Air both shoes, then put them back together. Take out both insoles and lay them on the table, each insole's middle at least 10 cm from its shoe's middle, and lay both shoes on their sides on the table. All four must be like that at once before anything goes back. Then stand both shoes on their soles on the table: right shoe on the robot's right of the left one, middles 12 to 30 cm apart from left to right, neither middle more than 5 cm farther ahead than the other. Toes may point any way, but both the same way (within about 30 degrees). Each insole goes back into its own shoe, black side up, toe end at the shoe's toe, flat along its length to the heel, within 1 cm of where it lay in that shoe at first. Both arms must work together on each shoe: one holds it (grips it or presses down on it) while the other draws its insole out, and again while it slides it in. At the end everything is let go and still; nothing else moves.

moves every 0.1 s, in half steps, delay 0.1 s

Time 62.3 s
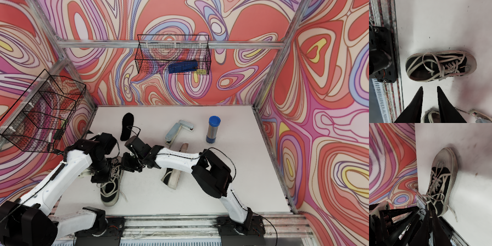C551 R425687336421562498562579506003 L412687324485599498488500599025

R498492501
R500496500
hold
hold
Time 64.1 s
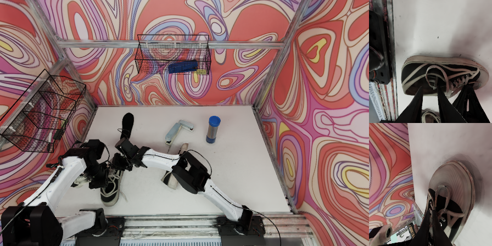C551 R407703344421561498561579507003 L409698321500600497473503596025

R520586491497502495500 L499524514506500499500
R525584488496502489500 L500518512
R532590484492502482500 L500516512
R537596481490502478500 L499514510
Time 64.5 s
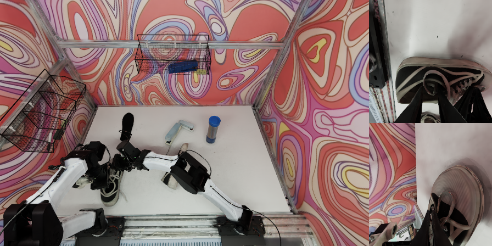C551 R406704345416555501554583510003 L409701322500600498473502596025

R541602479489502476500 L500514507
R543606478488502475500 L499514505
R545612479487502473500 L499514505
R547618478486502471500 L499514505
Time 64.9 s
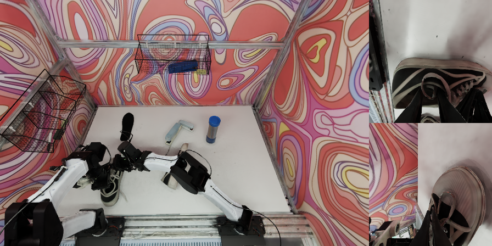C551 R406704345414552502552585511003 L409703322500600498473502596025

R551622476485500470500 L500512507
R549620477484500468500 L499510510503500498475
R549620477485500465500 L500506512504500500475
R551622476485502465500 L501504509503500498491
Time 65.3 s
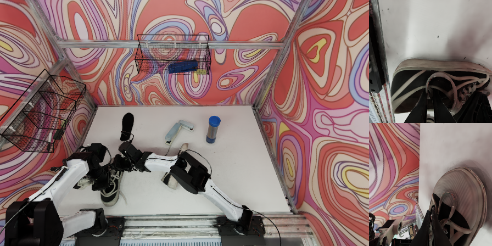C551 R406704345413550502550586512003 L409704322500600498473502596002

R551622476485502465500 L499504505
R551622476485502465500 L500504504
R550622474484502463500 L499504503
R551622476484502463500
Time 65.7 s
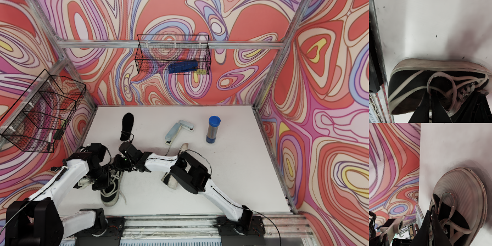C551 R406704345413549502549586512003 L409705323501600499473501596002

R551622476484502463500
R550622474484502463500
R551622476484502463500
R551622476484502463500
R551622476484502463500
R550622474484502463500
R550622474484502463500
R551622476484502463500
R551622476484502463500 L499482503
R550622474484502463500 L498466504
R551622476484502463500 L498450508
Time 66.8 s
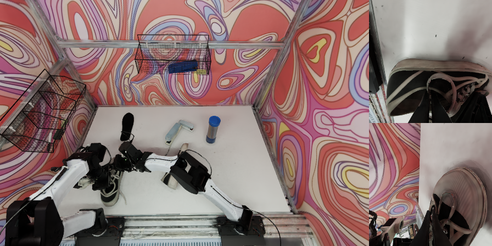C551 R406704345413549502549586512003 L409704323501600499473501596002

R551622476484502463500 L496442509
R551622476484502463500 L496444509
R550622474484502463500 L494448510
R551622476484502463500 L494452517
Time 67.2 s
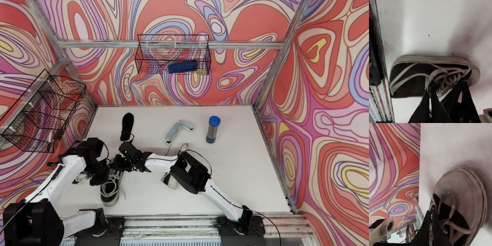C551 R406704346413549502549586512003 L408697326501600500473500596002

R551622476484502463500 L493450527
R551622476484502463500 L492450539
R551622476484502463500 L490452543
R550622474484502463500 L488454548505500501498
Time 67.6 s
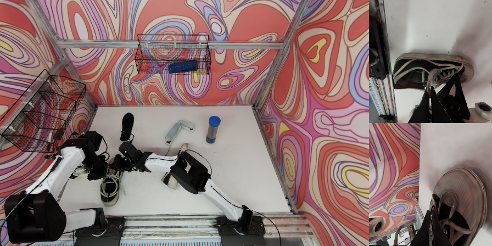C551 R406704346413549502549586512003 L407691330501600497473503596002

R550622474484502463500 L488458548505500501498
R551622476484502463500 L488462548505500501498
R550622474484502463500 L488466544505500501498
R551622476484502463500 L488468539506500503498
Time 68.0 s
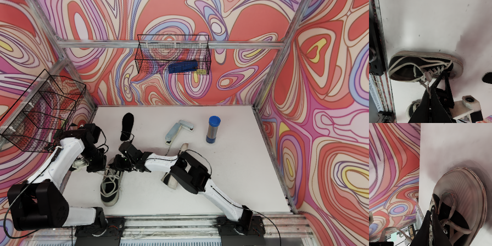C551 R406704346413549502549586512003 L406688337502600497473504596002

R551622476484502463500 L493476527506500503498
R550622474484502463500 L491474528508500502498
R550622474484502463500 L490474531509500504498
R551622476484502463500 L490472536511500503498
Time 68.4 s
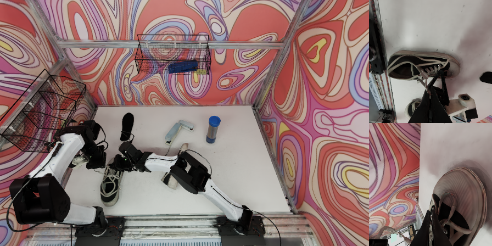C551 R406704346413549502549586512003 L405687338502600494474507596002

R551622476484502463500 L489472541514498504498
R550622474484502463500 L489470545515498503498
R550622474484502463500 L487470546516498504498
R550622474484502463500 L489472541516498504498
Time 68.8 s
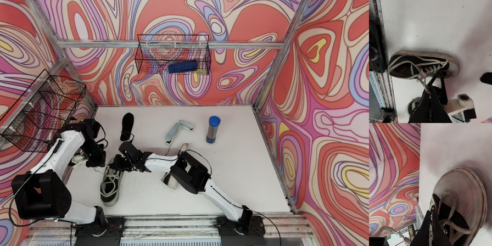C551 R406704346413549502549586512003 L405686339503600491474509596002

R550622474484502463500 L490474538516498504498
R550622474484502463500 L491474537518498503498
R550622474484502463500 L491474537519498505498
R550622474484500463500 L491474537519498505498
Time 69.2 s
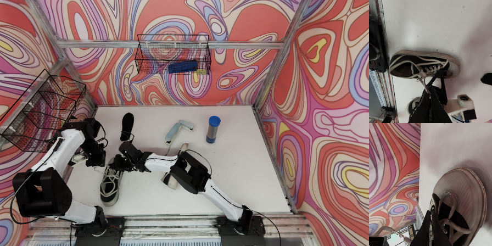C551 R406704346413549503549586512003 L405686339503600491474509596002

R550622474484500463500 L492478535516498504498
R550626471481500463500 L493484527514500504498
R552628470480500461500 L493490520511500503498
R554630469480500461500 L494494517509500504498
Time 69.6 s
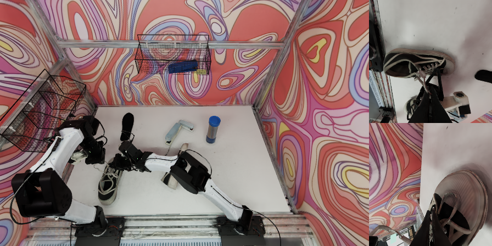C551 R405703347412548504548587513003 L404684341502600494474506596002

R553632467479500459500 L496494516509500504498
R553632467479500459500 L496496514508500502498
R554634466479500459500 L498496513507500500498
R554634466479500459500 L499496510507500500498
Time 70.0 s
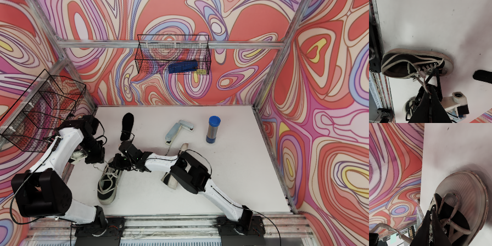C551 R405702347412547505547587513003 L404683342501600496474504596002

R554634466479500459500 L500496507
R554636466478500457500 L499496505
R556636465478498457500 L500496504
R556636465478498457500
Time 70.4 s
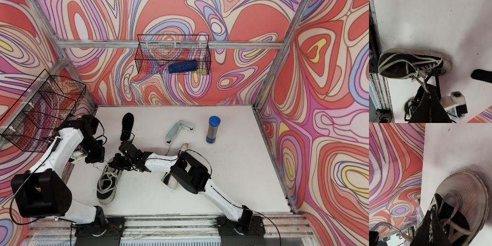C551 R405702347412547505547587513003 L404683343501600497474503596002

R556636465478498457500
R556636465478498457500
R556636465478498457500
R556636465478498457500
R556636465478498457500
R556638465478498457500
R556638465478498457500
R556638465478498457500
R556636465478498457500
R556638465478498457500
R556638465478498457500
R556638465478498457500
R556638465478498457500
R556638465478498457500
R556638465478498457500
R500500500500500500500
hold
R503508498
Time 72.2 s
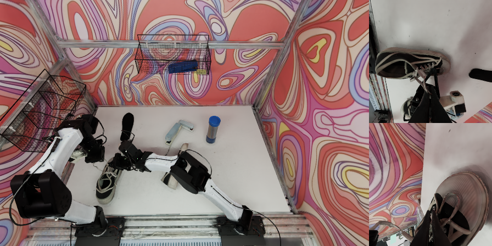C551 R404700348411545506545588514003 L403682345500600502473498596002

R506518494497500495500 L503506485493500500498
R508524491495498491500 L504512479487500498498
R508524491495498491500 L504512479487500498498
R507524489495498491500 L504510479487500498498
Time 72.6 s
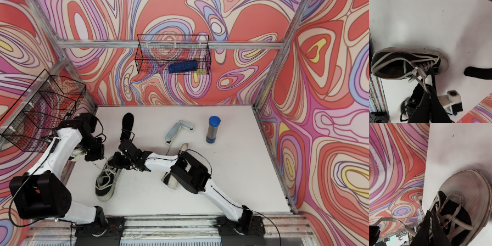C551 R404700348411544507545588515003 L403681346500600504473496596002

R507524489496498493500 L504510479490500499498
R508522491496498493500 L503510482490500499498
R507520492496498493500 L504510486492500498498
R507520492497498495500 L502510487493500500498
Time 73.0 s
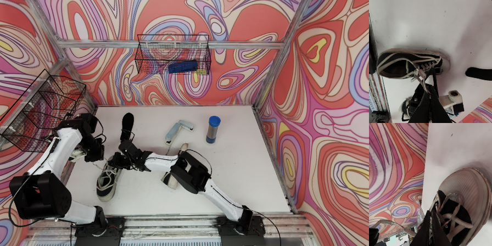C551 R404701348411546506546588514003 L403682345500600501473499596002

R505516493 L502508492
R505514493 L501506495
R503512494 L501504497
R501510495
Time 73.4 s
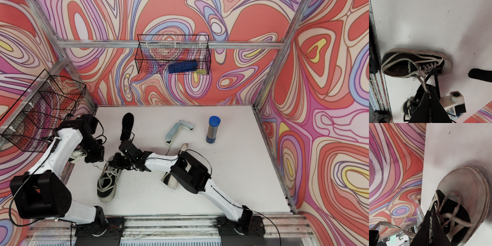C551 R405702348412546506547587513003 L403683343500600499473501596002

R502508496
R502506496
R502506496
R501506497
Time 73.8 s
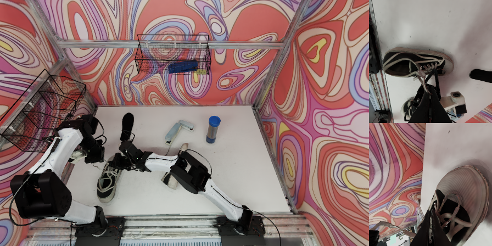C551 R405702348411546506547587514003 L403683343500600498473502596002

R501506497
R501506497
R501506497 L497516495499500498498
R501504497 L494532490495500499498
L491546484493502500498
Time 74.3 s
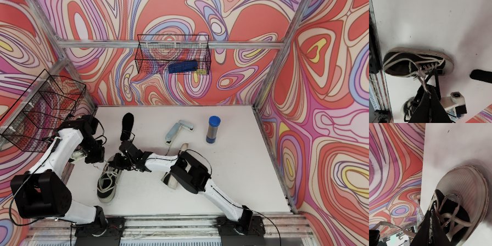C551 R405703347412548505548587513003 L403685342500600497473503596002

R499498503 L488548486493502500498
R499496503 L486554483490506499498
R499496503 L484558479487512498498
R499496503 L482562480487518498498
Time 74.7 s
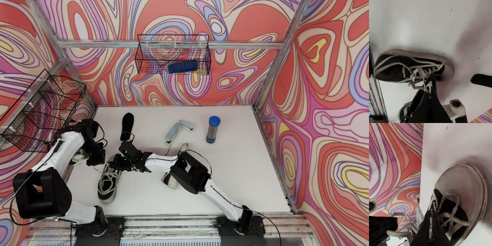C551 R405703347412548505548587513003 L401692344500600500472500596002

R499496503 L481562483487522498498
R499496503 L488544484490518499522
R499496503 L494528482490514499522
R499496503 L497514479490510499516
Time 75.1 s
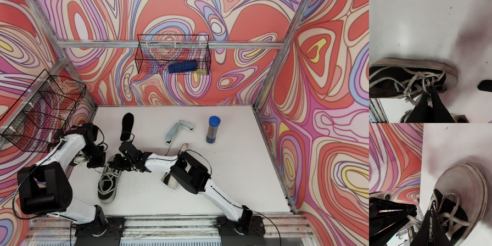C551 R405703347412548505548587513003 L399698345500600500478500598023

R499496503 L498512473487508498500
R499496503 L500512468486506499500
R499496503 L502512467486506499500
R506490503 L503480468484508509500
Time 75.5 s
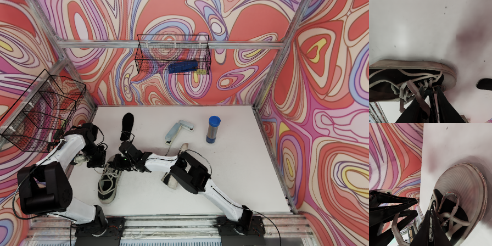C551 R405703347412548505548587513003 L398699345500600500481500598023

R512482505 L498446473486510520500
R518474503 L496416481488512528500
R525464504 L495404484492518530500
R529456506 L494404473492522530500
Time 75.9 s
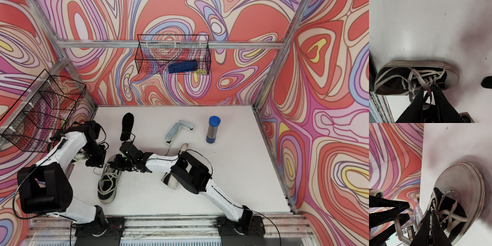C551 R407702346412548505548587514003 L399691344491599495488503599023

R532450512 L497430458490532519500
R532438519 L500454452492542509500
R532428528501504506500 L502474448493550500500
R533424537502506508500 L506484450493554495500
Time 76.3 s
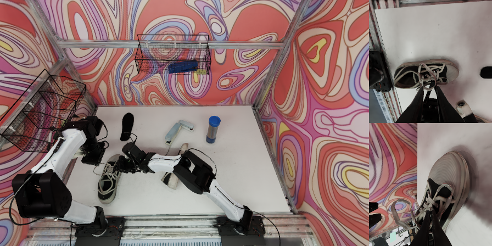C551 R413703342416553501553584511003 L399683340484599496505505600023

R533420546504508507500 L510490453493556492500
R535422549504508507500 L513492458493558488500
R537426548504508507500 L518494460494560485500
R539430547503508505500 L518494460494560485500
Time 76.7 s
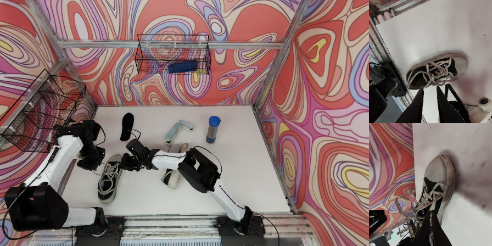C551 R419701345418557501557582508003 L400682334487599497532508594023

R538434545503508505500 L518496460494558485500
R536434546503508505500 L516496461495558484500
R538434545505508504500 L516498463496558486500
R539434547505508504500 L516500463499558487500
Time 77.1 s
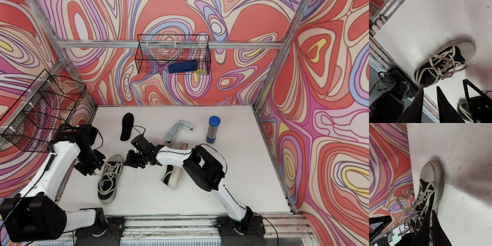C551 R426700348421561500561579504003 L402683329492600497557507582023

R539434547505508504500 L517504465505558493500
R539436547505508504500 L516506468511556498500
R540438546505508504500 L513508474515556503500
R541440543505508504500 L511508482521556504500
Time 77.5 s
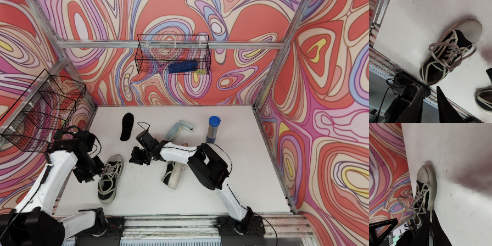C551 R433698351424564500564576500003 L404684322493600500577505564023

R541440543505506504500 L509510488523556508500
R539438544505506504500 L507512492524556509500
R525440539506506506500 L503506501518540508500
R524442537506506506500 L502504503518536508500
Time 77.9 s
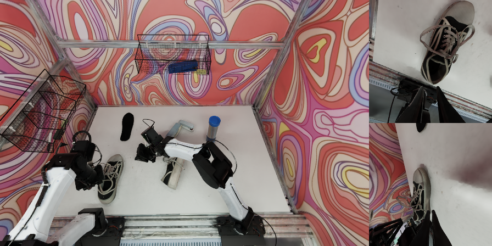C551 R440698354426568500568573497003 L405687317493599510590502542023

R520440535507506508500 L501504506518534508500
R520438539508506507500 L503506501518536508500
R514436540510506510500 L500500504516526507500
R510438538510506510500 L502500508513522506500
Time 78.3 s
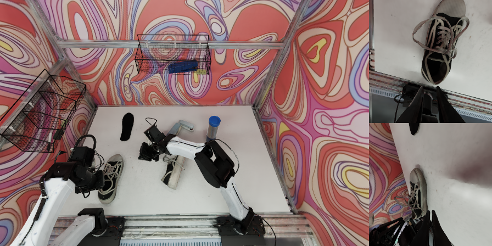C551 R443698355429570499570571495003 L405688316492598517596503529023

R509436536510506510500 L502500508512522505500
R510434538510506510500 L503502505515522505500
R512434541510506510500 L502500503516522504500
R512434541510506510500 L503500505516522504500
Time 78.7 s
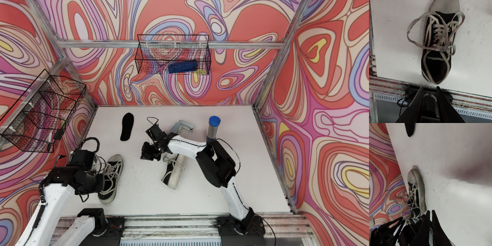C551 R446698355430572498572569494003 L406689315492598521598504519023

R505432541511506512500 L502498508513518502500
R499430538512506514500 L503496512510512501500
R493428536513504515500 L504496514509508499500
R490428536514504517500 L504496514509504499500
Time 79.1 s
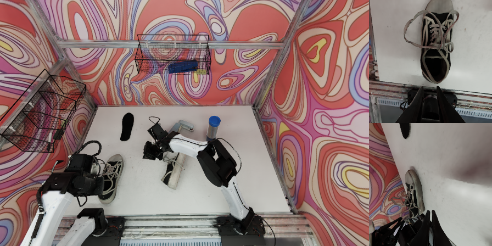C551 R448699356432573497573568492003 L406689314492597524599505512023

R490428538514504517500 L504496514509502499500
R490428538516506516500 L504494514508502498500
R490434536515506514500 L503494512508500498500
R491454524511504512500 L502496508
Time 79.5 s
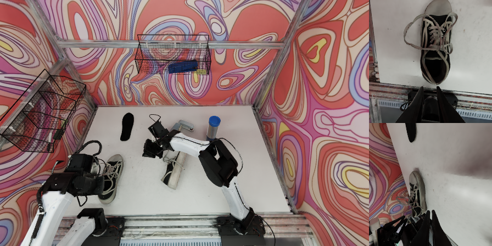C551 R447692359429570501570571494003 L406689315492596526599505511023

R492480514506502506500 L503496505
R497504506
R499512503
R501514502
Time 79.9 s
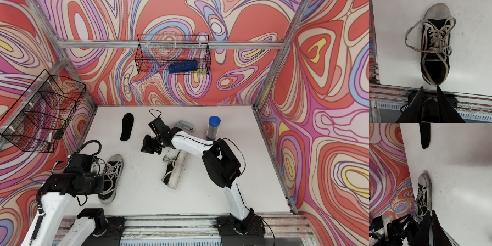C551 R446688360426567503567574497003 L406689316492596528599505511023

R501514502
R501514502
R501514502
R501512502
R501512502
R500512500
R500512500
R500506500
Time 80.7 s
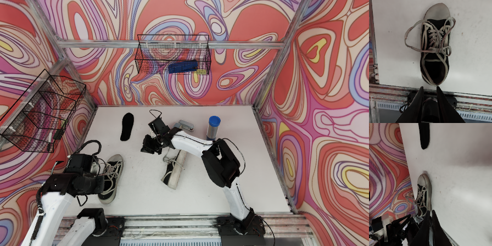C551 R446689360426568503568574496003 L406689316492596528599505512023

hold
hold
hold
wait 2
L504514507485504497490
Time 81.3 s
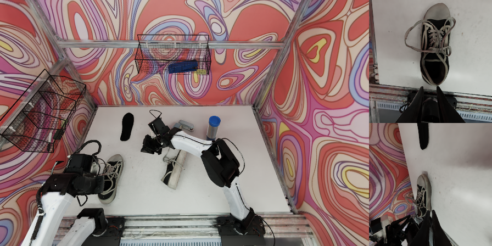C551 R446689361426568503568574496003 L406689316492596528599505512023

L509528516471508494490
L512536525460512491490
L515534535462514490495
L511534531476512491500
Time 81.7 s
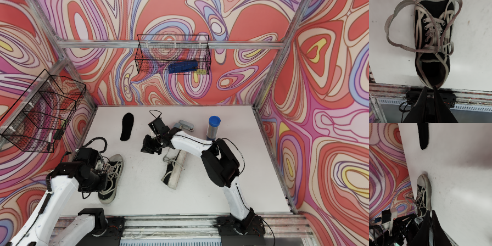C551 R446689361426568503568574496003 L407695317496600504600503508008

L508540521487510494500
L502546511497508495500
L498558501498506497500
L494554494499504498511
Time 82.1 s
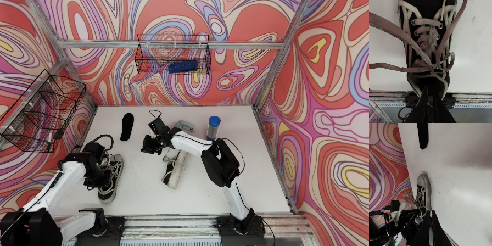C551 R446689361427568503568573495003 L408702320499600499600501506008

L494542497502504499511
L491532496502504499519
L490532490497504499513
L492524486496504500521
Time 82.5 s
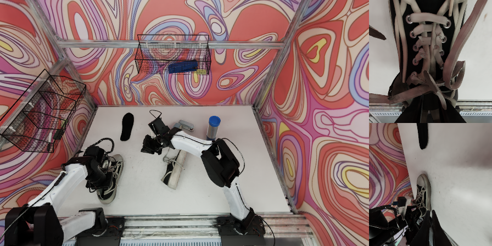C551 R446690361427568503568573495003 L407707321500600501600500506030

L496518489496506500515
L498512489496506500508
L498510489
L498510489
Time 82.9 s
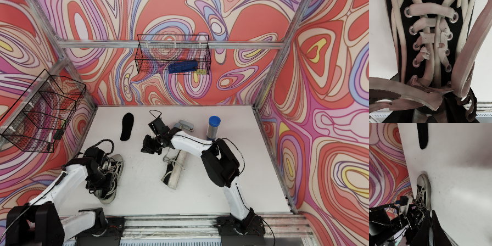C551 R446690361427568503568573495003 L407708321500600500600500505045

L498510489
L497522488
L497530488
L498530489
